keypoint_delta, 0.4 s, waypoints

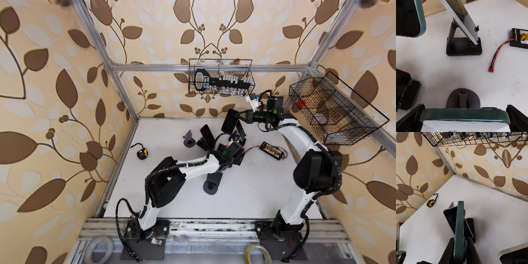R 215 526 552, -82 34 45, 57 47 67, 11. L 187 677 415, 37 64 67, 88 0 -48, 93. Camera 798, 0 77 64, 100 0 0

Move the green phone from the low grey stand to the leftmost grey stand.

R500500500506505508494495492 L457427498519478497519479515
